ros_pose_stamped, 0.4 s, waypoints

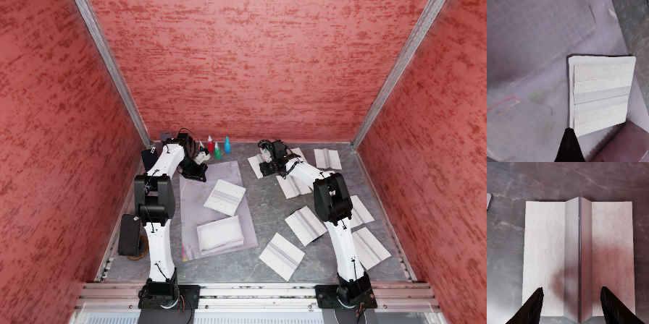R 545 -67 33, 51 23 -83, 42 -91 0, 54. L 437 226 86, 4 -39 -92, -36 -87 35, 0. Camera -118 62 891, 63 -1 -77, 0 -100 1
right_pose: {position: {x: 0.5454, y: -0.0667, z: 0.0325}, orientation: {x: -0.933, y: -0.205, z: -0.289, w: 0.062}}
right_gripper: {position: 0.0538}
left_pose: {position: {x: 0.4370, y: 0.2260, z: 0.0861}, orientation: {x: 0.964, y: -0.174, z: 0.057, w: 0.192}}
left_gripper: {position: 0.0000}

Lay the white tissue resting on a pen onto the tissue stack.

right_pose: {position: {x: 0.5460, y: -0.0719, z: 0.0179}, orientation: {x: -0.936, y: -0.201, z: -0.283, w: 0.062}}
right_gripper: {position: 0.0547}
left_pose: {position: {x: 0.4370, y: 0.2260, z: 0.0860}, orientation: {x: 0.964, y: -0.174, z: 0.056, w: 0.192}}
